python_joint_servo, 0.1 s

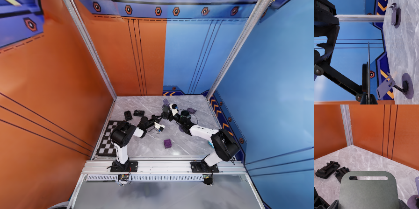R joints 31 92 45 40 -14 2, 383 -22 215, 69 72 -10, 71 -70 -5, 59. L joints -29 109 37 69 27 91, 367 16 144, 57 -82 -3, -2 2 -100, 2. Camera -114 55 885, 64 0 -76, 0 -100 0
right.servo_j([0.539, 1.604, 0.785, 0.701, -0.240, 0.037])
right.gripper.move(0.059)
left.servo_j([-0.499, 1.896, 0.653, 1.202, 0.465, 1.591])
left.gripper.move(0.002)

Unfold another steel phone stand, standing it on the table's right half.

right.servo_j([0.534, 1.622, 0.780, 0.782, -0.269, 0.020])
right.gripper.move(0.043)
left.servo_j([-0.499, 1.903, 0.657, 1.228, 0.455, 1.586])
left.gripper.move(0.000)
